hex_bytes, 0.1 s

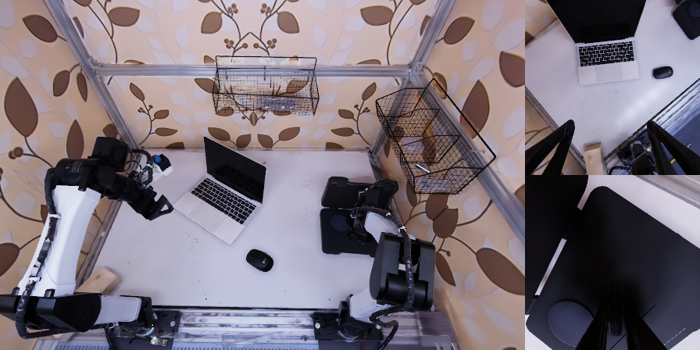R 346 852 426, 21 94 28, 49 15 -86, 16. L -299 595 398, 30 89 34, 75 -1 -66, 93. Camera 888, -1 77 63, 100 1 0

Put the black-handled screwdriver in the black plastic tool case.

800800800800800800DA7800800800800800800000
